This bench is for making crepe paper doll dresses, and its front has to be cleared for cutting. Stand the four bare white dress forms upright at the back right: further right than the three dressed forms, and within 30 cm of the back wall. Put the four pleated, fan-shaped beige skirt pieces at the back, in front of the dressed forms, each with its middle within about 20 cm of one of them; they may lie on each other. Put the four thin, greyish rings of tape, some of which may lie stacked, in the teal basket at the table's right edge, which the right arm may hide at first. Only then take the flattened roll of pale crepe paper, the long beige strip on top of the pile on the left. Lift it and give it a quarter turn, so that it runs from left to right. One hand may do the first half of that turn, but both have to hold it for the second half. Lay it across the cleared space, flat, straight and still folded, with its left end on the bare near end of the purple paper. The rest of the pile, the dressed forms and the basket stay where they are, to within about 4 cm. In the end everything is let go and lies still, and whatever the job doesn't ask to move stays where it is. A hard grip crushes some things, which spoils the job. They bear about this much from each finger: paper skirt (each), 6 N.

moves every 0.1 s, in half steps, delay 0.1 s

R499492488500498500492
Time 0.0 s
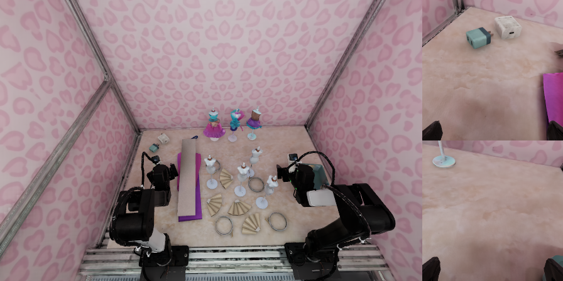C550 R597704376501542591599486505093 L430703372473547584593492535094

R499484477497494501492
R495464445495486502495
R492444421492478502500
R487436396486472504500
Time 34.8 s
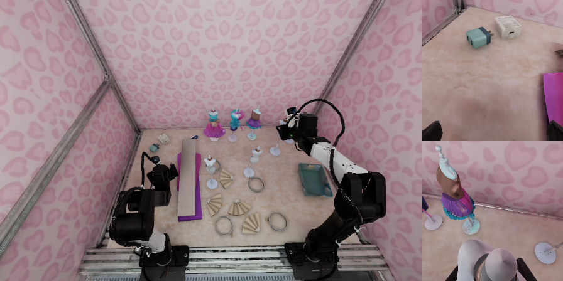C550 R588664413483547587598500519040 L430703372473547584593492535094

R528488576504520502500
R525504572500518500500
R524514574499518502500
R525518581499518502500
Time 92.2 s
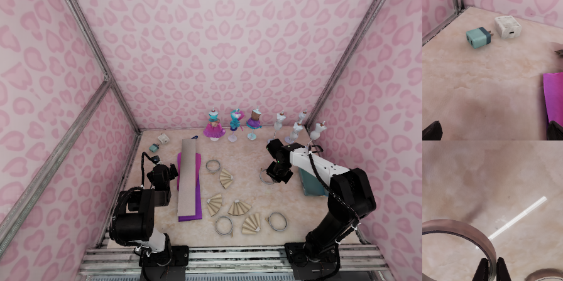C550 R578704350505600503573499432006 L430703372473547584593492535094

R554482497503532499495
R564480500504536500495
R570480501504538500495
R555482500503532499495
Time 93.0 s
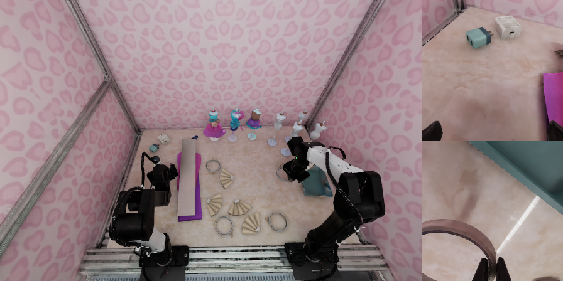C550 R600704351506600500541498409006 L430703372473547584593492535094

R568478509505538498495
R552478509505532498495
R561478512504536497495
R569482512503540499495
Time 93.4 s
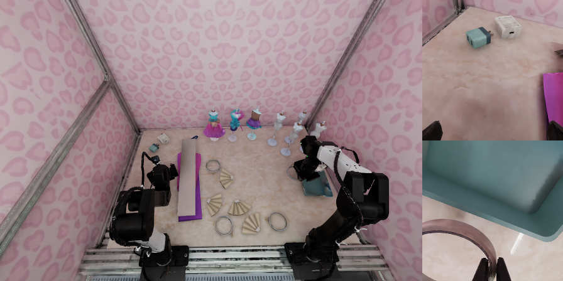C550 R609702352506600501525499403006 L430703372473547584593492535094

R556486509501532498495
R566488508501538498495
R568488509500540500495
R556488509501532498495
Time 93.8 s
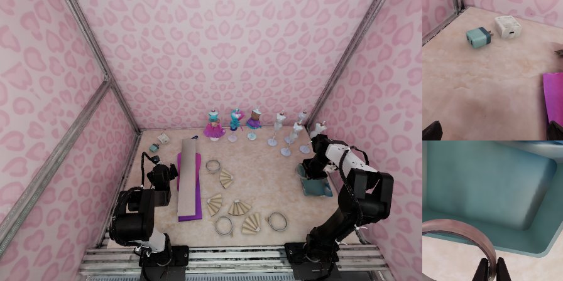C550 R618702353506600500509499400006 L430703372473547584593492535094

R557496508501532498495
R549504506498530499495
R536524508500524500495
R528540508501516498495
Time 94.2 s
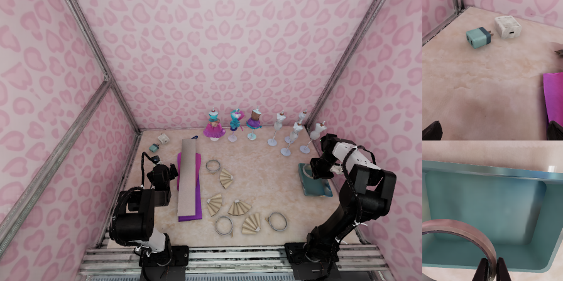C550 R626704353506600498494498400006 L430703372473547584593492535094

R512532507504510497495
R505534507504506497495
R504532509
R504534509
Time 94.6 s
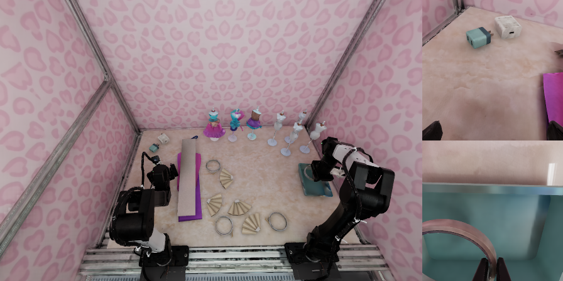C550 R627709353506600498491499400006 L430703372473547584593492535094

R503530506
R505522507
R505516507
R505516507
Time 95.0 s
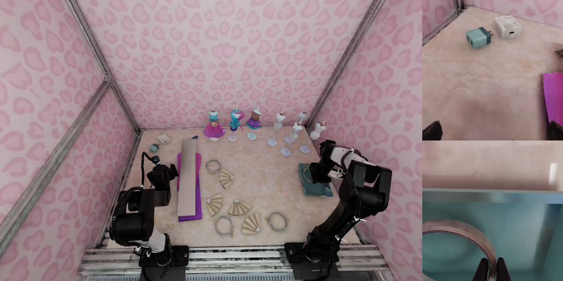C550 R627714353506600499491499400006 L430703372473547584593492535094

R504518505
R503520504
R503518504
R503512504
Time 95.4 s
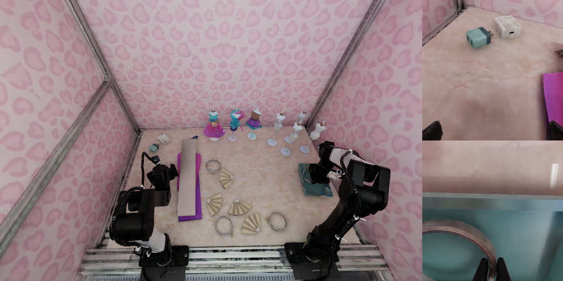C550 R627717353506600499491499400006 L430703372473547584593492535094

R503506504
R504502502
hold
hold
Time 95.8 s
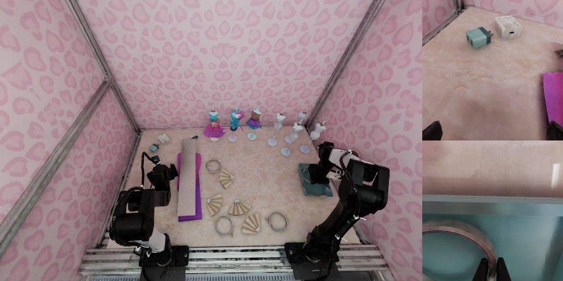C550 R627717354506600499491500400006 L430703372473547584593492535094

hold
R501502498498502499517
R501502498498502499517
R501500498498500499513
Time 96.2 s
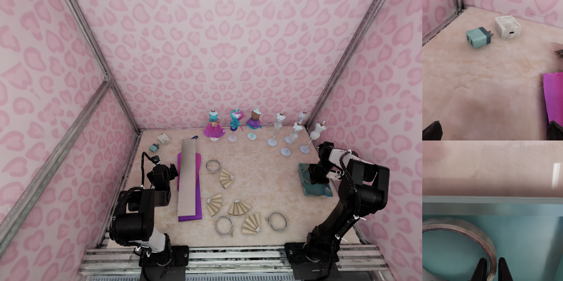C550 R627717354506600499490500401022 L430703372473547584593492535094

hold
hold
hold
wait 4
R500480500
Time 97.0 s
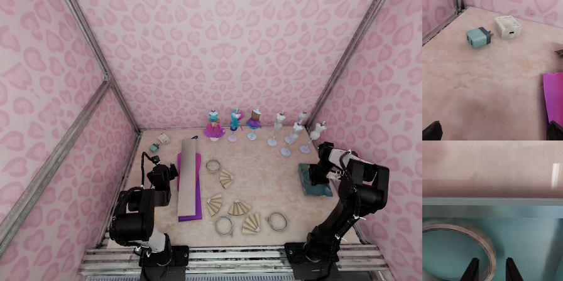C550 R628717354507600499490500401022 L430703372473547584593492535094

R500460500
R494424499500496500500
R487392495503494499500
R463408476503486499500
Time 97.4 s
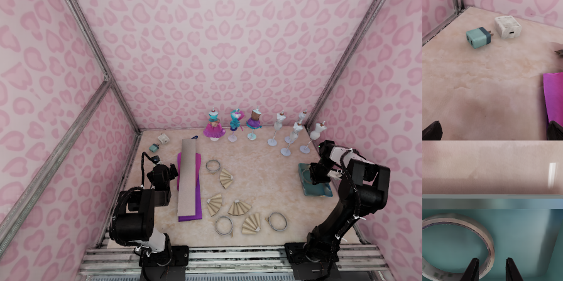C550 R627709354507600498490498401022 L430703372473547584593492535094

R438436458503476499500
R419470443500470500500
R439490454497476501500
R443494458500478500516
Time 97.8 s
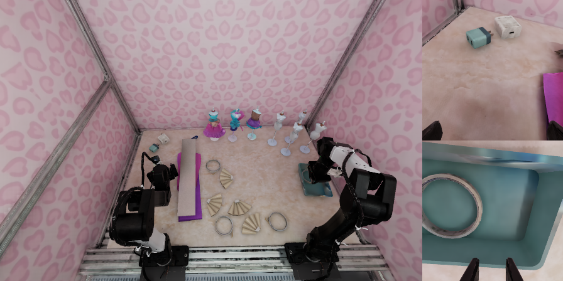C550 R618704347507600498502498400022 L430703372473547584593492535094

R443494463504476500516
R427494454506470501509
R443490472509476500500
R443492474509476500500
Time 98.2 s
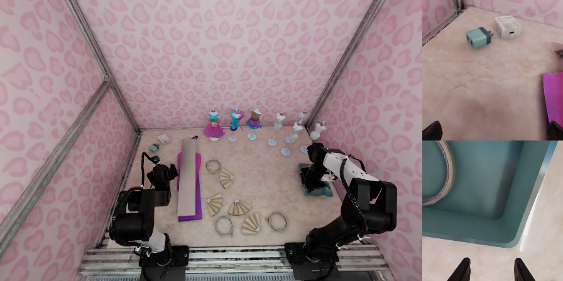C550 R608704339507600497515496401037 L430703372473547584593492535094

R438496472508476502500
R426500461506472501500
R443494472508478502500
R444494473508480502500
